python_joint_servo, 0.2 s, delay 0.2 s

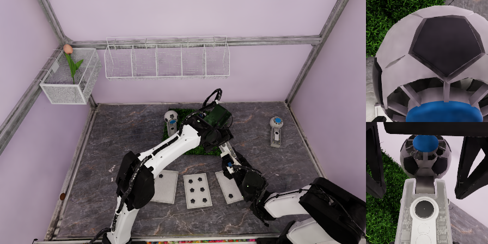R joints 42 86 14 69 26 -30, 319 -125 147, 97 25 -5, 24 -82 52, 47. L joints -48 119 113 -50 -1 -67, 363 -89 175, 38 -40 -83, 23 -83 50, 74. Camera -120 67 878, 64 -1 -77, -2 -100 -1
right.servo_j([0.728, 1.493, 0.236, 1.200, 0.457, -0.521])
right.gripper.move(0.047)
left.servo_j([-0.845, 2.075, 1.971, -0.874, -0.026, -1.174])
left.gripper.move(0.074)

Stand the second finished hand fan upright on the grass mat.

right.gripper.move(0.001)
left.servo_j([-0.844, 2.117, 1.992, -0.843, -0.031, -1.178])
left.gripper.move(0.073)
